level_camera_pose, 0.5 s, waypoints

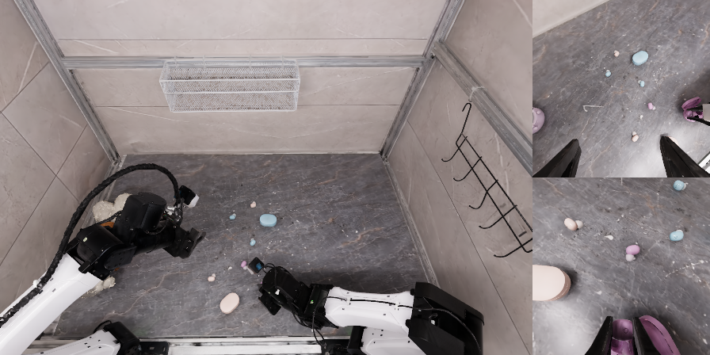R -5 832 292, -49 71 50, 66 -7 75, 18. L -192 636 363, 39 72 57, 82 0 -57, 75. Camera 891, 0 77 64, 100 0 0
R499708323451571550566493575018 L452659341539572557582500443075

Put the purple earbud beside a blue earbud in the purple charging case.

R502709321442572538549494587015 L452659341539572557582501443076
